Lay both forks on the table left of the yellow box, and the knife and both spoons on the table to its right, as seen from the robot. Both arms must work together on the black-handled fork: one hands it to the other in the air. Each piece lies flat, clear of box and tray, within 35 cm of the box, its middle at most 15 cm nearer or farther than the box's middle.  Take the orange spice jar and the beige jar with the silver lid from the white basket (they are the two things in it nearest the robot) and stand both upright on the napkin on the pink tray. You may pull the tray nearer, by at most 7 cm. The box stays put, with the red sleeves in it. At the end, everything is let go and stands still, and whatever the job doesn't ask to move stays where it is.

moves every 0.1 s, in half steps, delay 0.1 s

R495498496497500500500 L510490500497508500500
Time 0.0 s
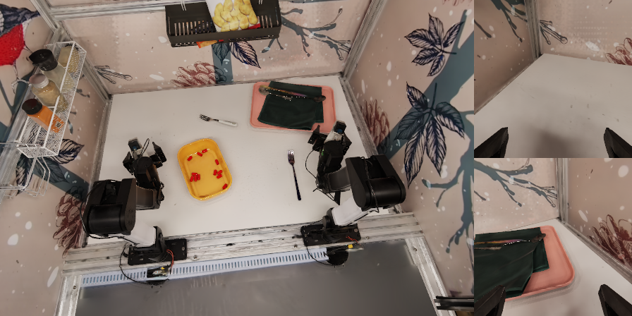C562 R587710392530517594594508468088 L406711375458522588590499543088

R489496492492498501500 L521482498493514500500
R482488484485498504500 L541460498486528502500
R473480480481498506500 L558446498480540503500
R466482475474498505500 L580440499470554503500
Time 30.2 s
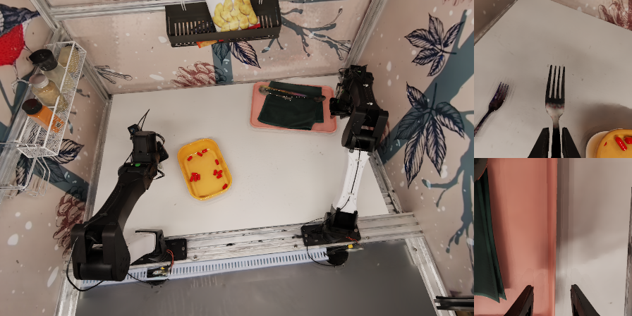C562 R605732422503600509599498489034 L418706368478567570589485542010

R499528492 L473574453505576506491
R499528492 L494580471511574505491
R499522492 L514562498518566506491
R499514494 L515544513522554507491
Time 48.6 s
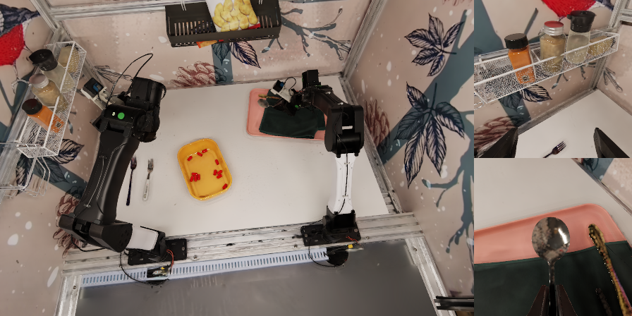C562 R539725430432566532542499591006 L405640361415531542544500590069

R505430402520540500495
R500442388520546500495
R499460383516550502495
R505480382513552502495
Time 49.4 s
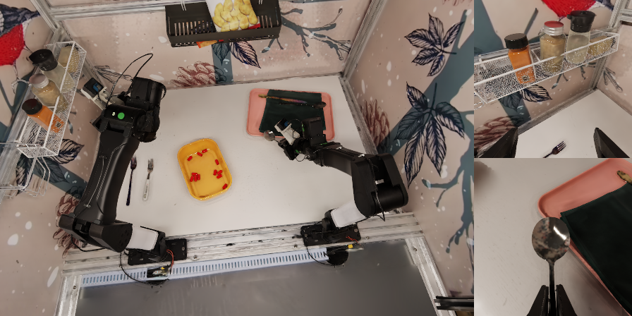C562 R540723382450568554572497570006 L405640361415531542544500590069

R521520434511550505495
R521524468509542504495
R519528487511534505495
R516522505512526504495
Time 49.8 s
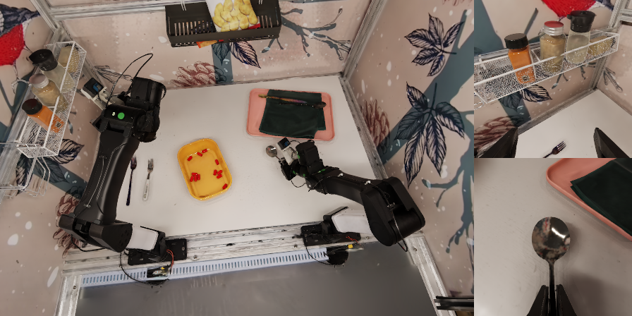C562 R540729368460568561581497558006 L405640361415531542544500590069

R511518508512518504495
R506510512512512504495
R503504512514510505495
R503502510512508504495
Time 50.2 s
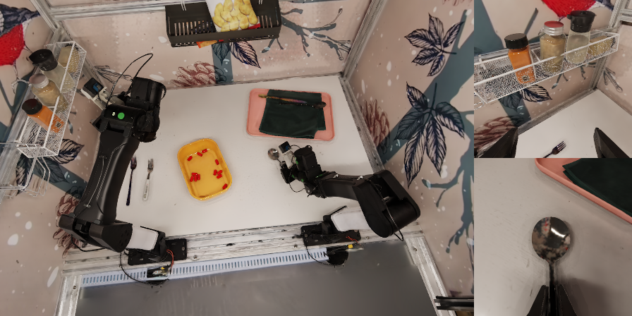C562 R542734368463568563585497553006 L405640361415531542544500590069

R504500508512508504495
R505502504510508503495
R506504502509508502495
R507504500507508500495
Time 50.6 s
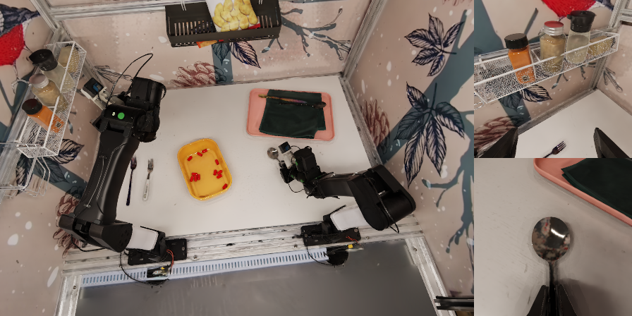C562 R541735369463566565585496552006 L405640361415531542544500590069

R508502499506506499495
R508502496503506500495
R509502494503506500495
R509502494503506500495
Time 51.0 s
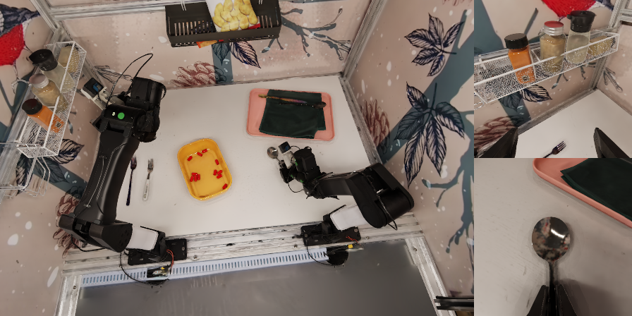C562 R541735369463565566585496552006 L405640361415531542544500590069

R508502496503506500495
R507502498501504498523
R507502498501504498523
R504500498501502498516
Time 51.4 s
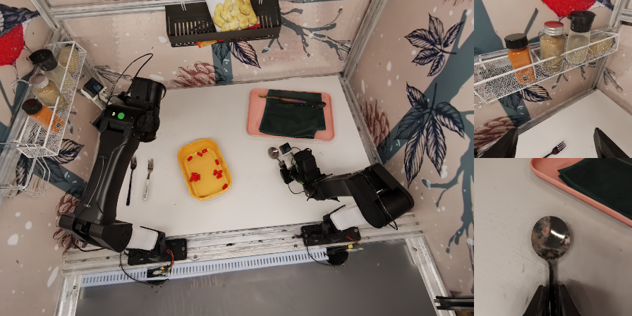C562 R542736369464564568586495550019 L405640361415531542544500590069

hold
R497496500
R497498500
hold
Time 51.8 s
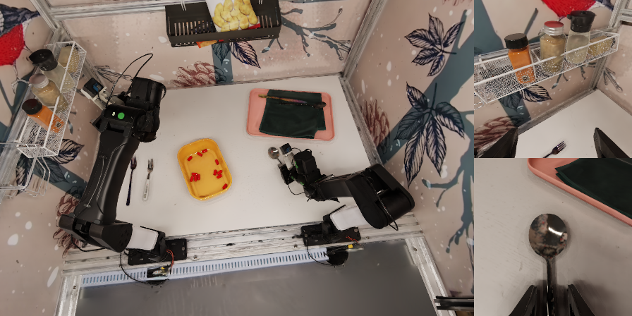C562 R542736369465564568587494549028 L405640361415531542544500590069

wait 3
R499480502
R499460502
R503426510500506503500
R506404519498512503500
R531424550492540507500
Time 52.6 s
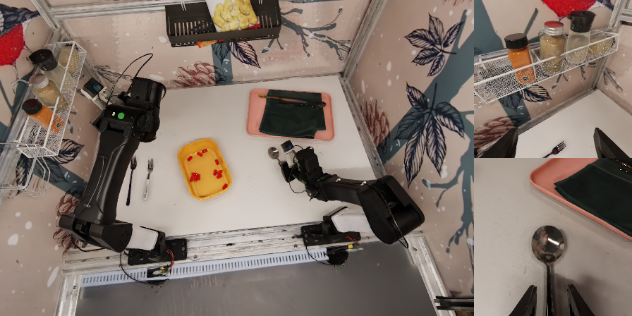C562 R542727370464561571587495548028 L405640361415531542544500590069

R557456571487564508500
R578494590480586510494
R590498601483598513494
R593490610490604517495
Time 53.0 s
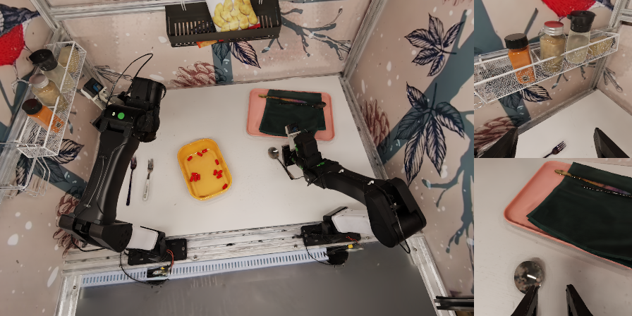C562 R547718381481562576597501523024 L405640361415531542544500590069

R594484616496606519500
R598492614497608518500
R598502609495608516500
R600512601495608516500
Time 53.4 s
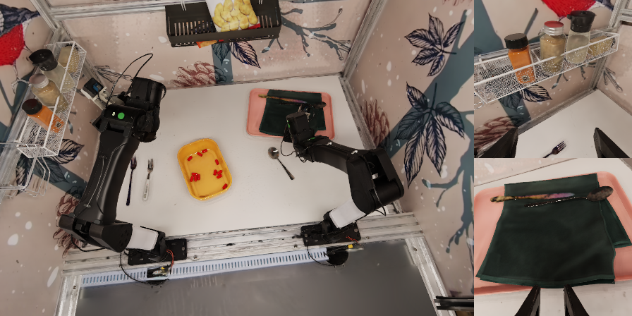C562 R557716401514565575596510474021 L405640361415531542544500590069

R600518593494608515500
R602526585492608514500
R600532576491606513500
R593536556487594511500
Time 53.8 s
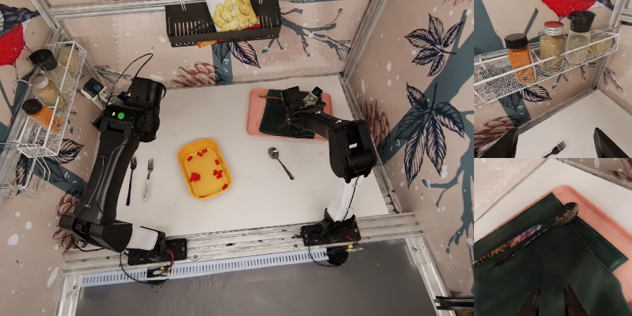C562 R567716421541568561569520431021 L405640361415531542544500590069

R586540535485584507500
R570536506483564503500
R556532491483548500500
R545528473482532494500
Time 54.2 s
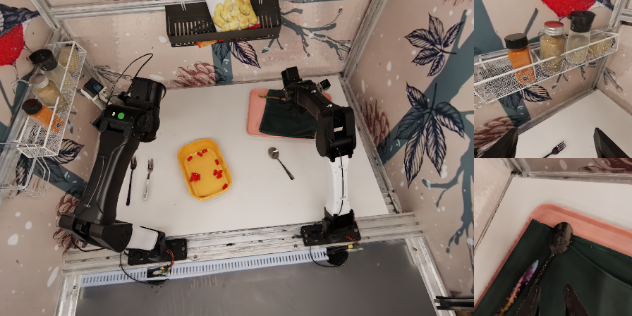C562 R575719434554573543537525411021 L405640361415531542544500590069

R535522473484520491500
R531520475487512491500
R529518481487508491500
R527518487489506492500
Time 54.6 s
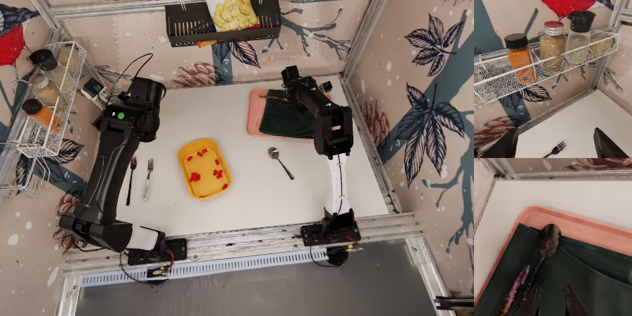C562 R577720432556574536529523407021 L405640361415531542544500590069

R527516487490506490500
R523514492492506491500
R516510495495504494500
R506502499
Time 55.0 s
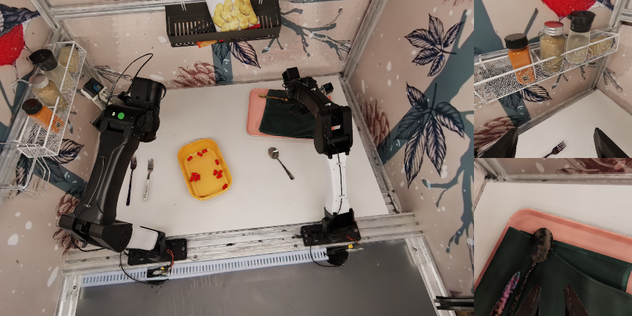C562 R580722431559574532528518406021 L405640361415531542544500590069

hold
R499496502
hold
hold
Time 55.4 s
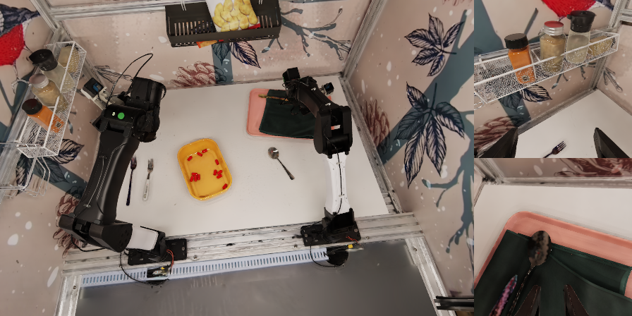C562 R580722431561573531527517405021 L405640361415531542544500590069

hold
R499514522
R499528542502496501500
R500542554
R503552554497494500500
R502548544497494500500
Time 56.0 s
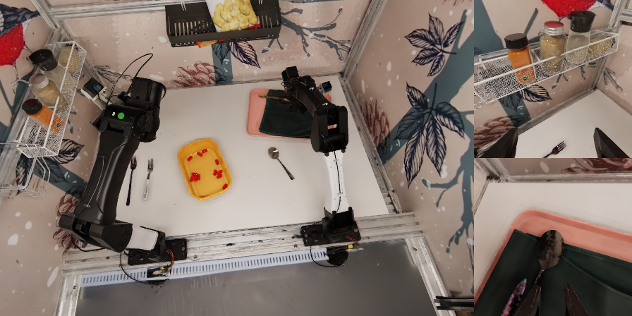C562 R580726437561573532527519406021 L405640361415531542544500590069

R501540533497492500500
R499530519496494502500
R496524519500494503500
R497522515500494503500
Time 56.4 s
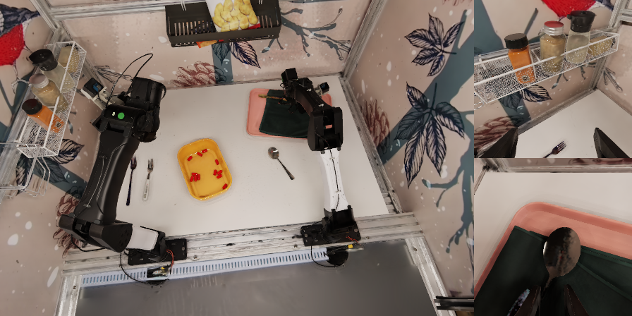C562 R581732441561573532528517406021 L405640361415531542544500590069

R497522510
R498522509
R499522504
R498520503
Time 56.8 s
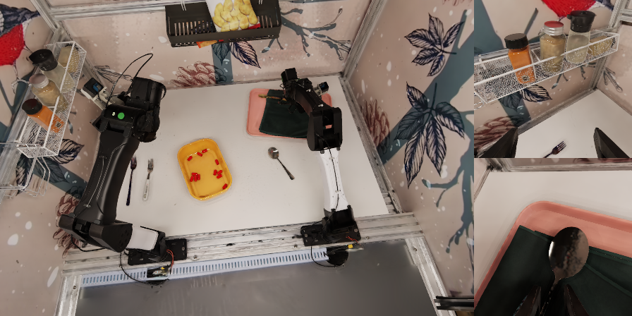C562 R581733442561572533529519406021 L405640361415531542544500590069

R498516503
R498516503
R496514502
R496514502
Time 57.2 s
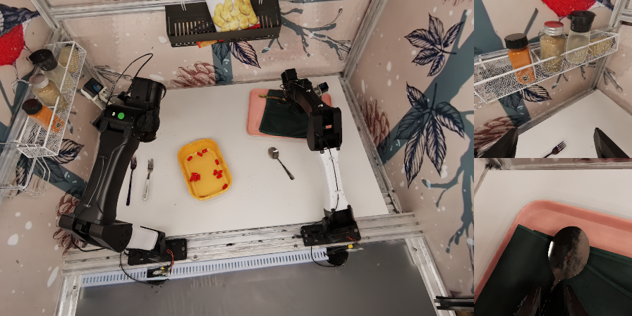C562 R581733443561572533530518406021 L405640361415531542544500590069

R497512500
R498510499
R500508497
R500506497
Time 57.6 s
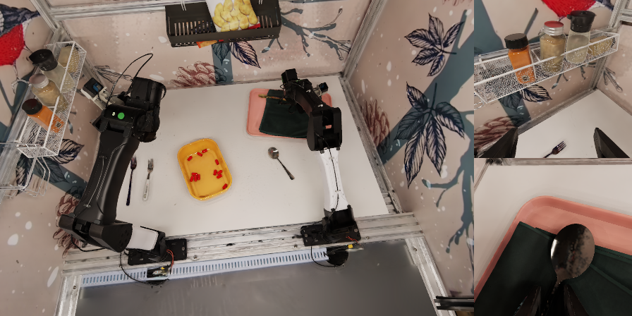C562 R580734443559573534531519407021 L405640361415531542544500590069

R501504496
R500502497
R500502497
R500502497
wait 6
R500502497500502500494
R501502498500502500494
R500502500500500500482
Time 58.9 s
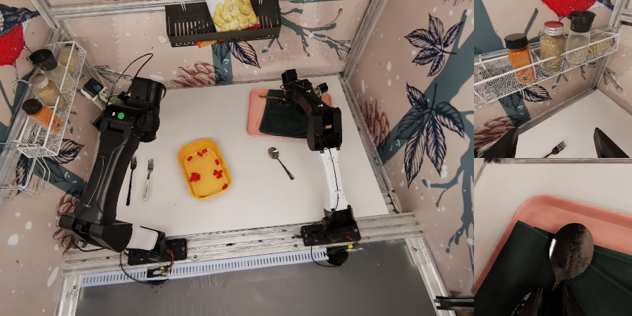C562 R580735443559573534531518407016 L405640361415531542544500590069

R500502500500500500485
R498504499499500502495
R498504499
hold
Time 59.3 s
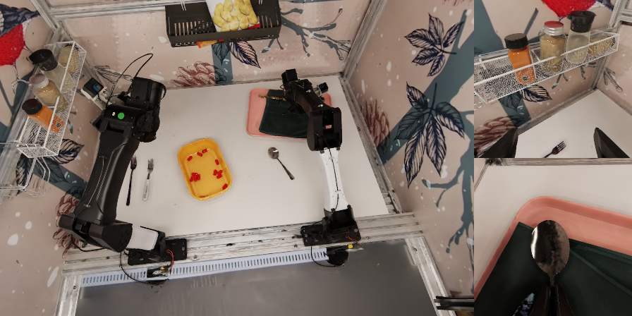C562 R580734443559573534530519407003 L405640361415531542544500590069

hold
R494484495
R490466493
R487444488
R485422484
R487400483
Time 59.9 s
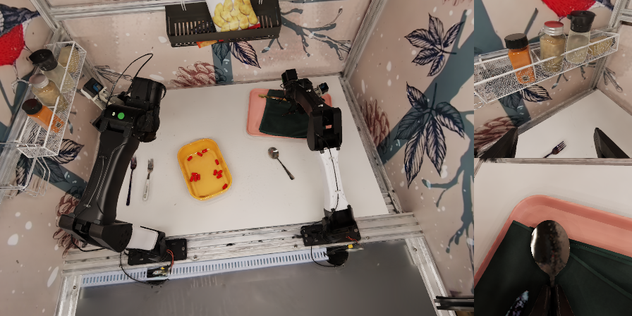C562 R581734441559575530530514406003 L405640361415531542544500590069

R486378485512500501498
R480364483522500501498
R479354482532500501498
R478358479539500501498
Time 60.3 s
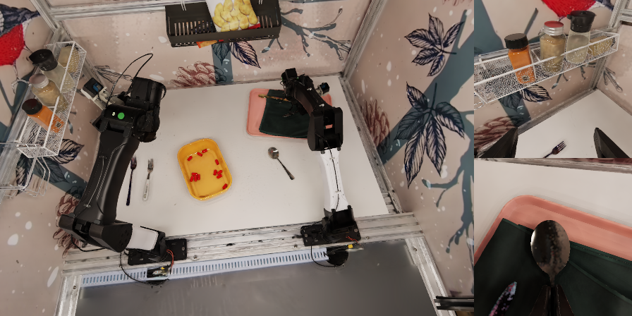C562 R580730436559576526530509405003 L405640361415531542544500590069

R479368482543502502498
R486392499540502500498
R489410515536502499498
R496422522531504498498
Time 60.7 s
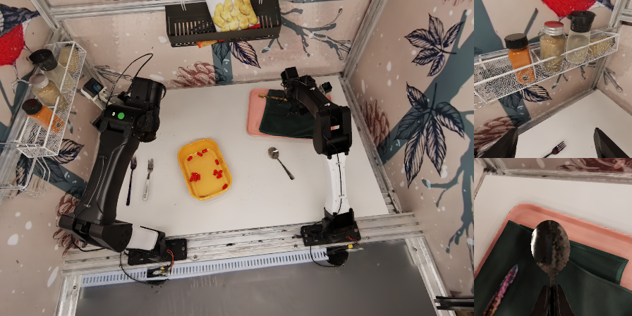C562 R577721430558575532531516406003 L405640361415531542544500590069

R499428519525504496498
R499428514525504496498
R499428514524502495498
R498432513522502497498
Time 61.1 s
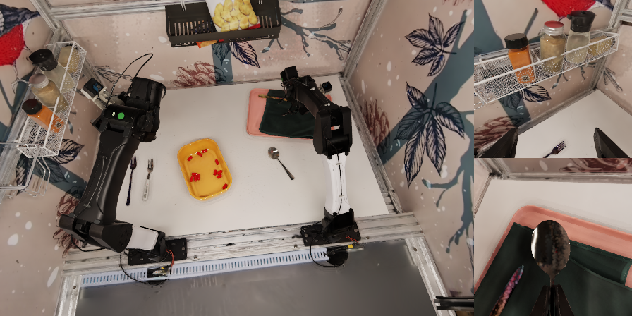C562 R577720431558574534530520407003 L405640361415531542544500590069

R497442510517502497498
R501468506508500499498
R502492504
R500504503
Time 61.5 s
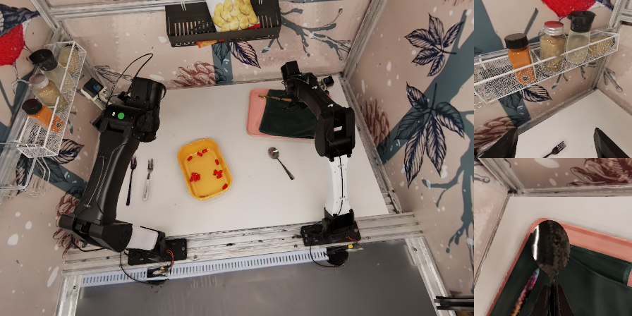C562 R577711432559570540530527408003 L405640361415531542544500590069

R500504503
R500504503
R500504503
R502506501
R500508500
R500508500
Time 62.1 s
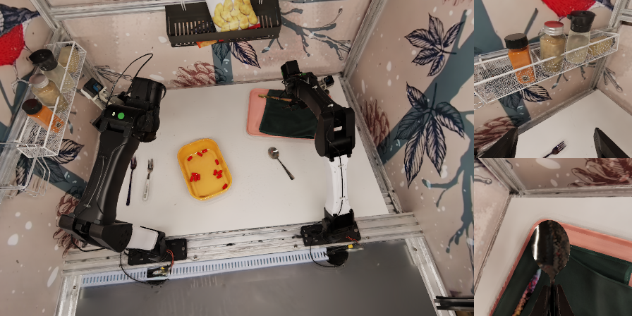C562 R577710433559570541530528409003 L405640361415531542544500590069

R500508500
R500508500
R498510499
R498510499
R488510489498490499498
R479508477498482499498
R457506451497462498498
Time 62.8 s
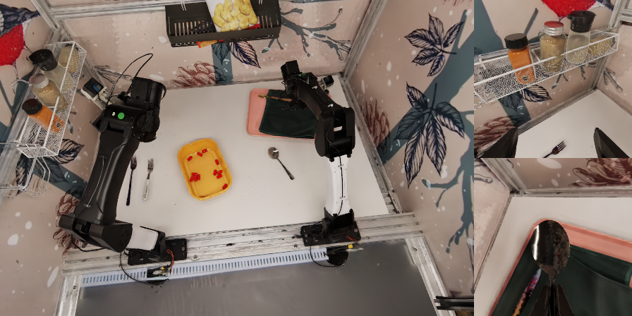C562 R577712432559570540532526409003 L405640361415531542544500590069

R429482438501442498498
R400460429508422499498
R386452432514410501498
R382464431513404499498
